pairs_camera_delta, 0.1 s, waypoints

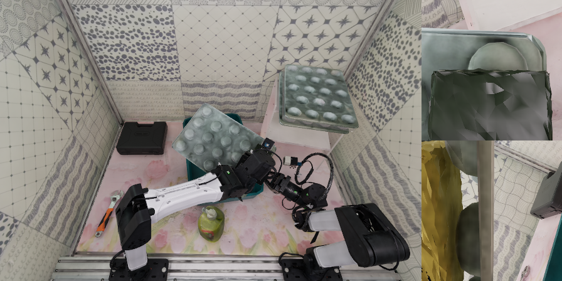R 189 120 772, -82 -52 23, 9 28 95, 4. L 169 71 748, 40 -28 87, 83 51 -22, 51. Camera 884, 0 -64 -77

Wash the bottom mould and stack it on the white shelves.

R: position x=+0 y=-1 z=-3 rotation rx=+0.7 ry=-0.4 rz=+0.0 grip=-4 | L: position x=+21 y=-30 z=+20 rotation rx=+0.4 ry=-1.6 rz=-1.3 grip=-4
